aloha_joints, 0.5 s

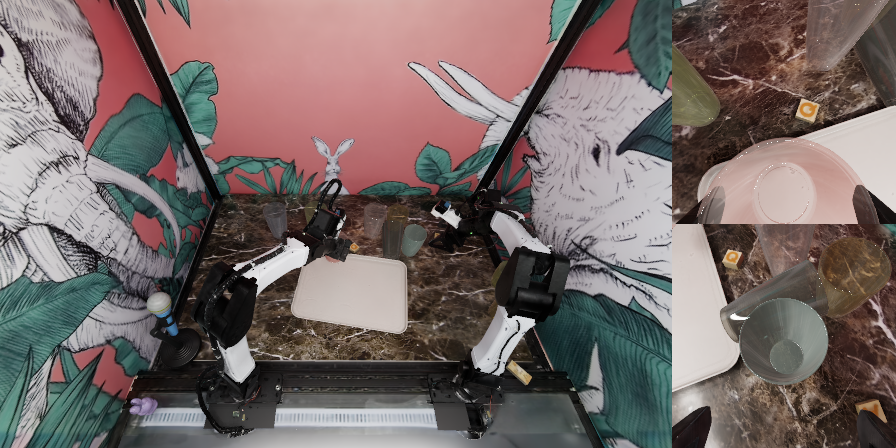R joints -12 110 91 -55 -41 -65, 431 -287 149, 33 59 -74, 85 -52 -3, 90. L joints -33 100 73 -22 -5 -5, 400 58 137, 57 -29 -76, -45 -89 0, 82. Camera -127 64 882, 63 -1 -77, 0 -100 1
[-0.576, 1.748, 1.277, -0.386, -0.082, -0.081, 0.91, -0.209, 1.921, 1.588, -0.962, -0.711, -1.137, 0.99]

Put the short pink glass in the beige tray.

[-0.602, 1.539, 0.961, -0.247, -0.041, -0.029, 0.84, -0.209, 1.921, 1.588, -0.962, -0.711, -1.137, 1.00]
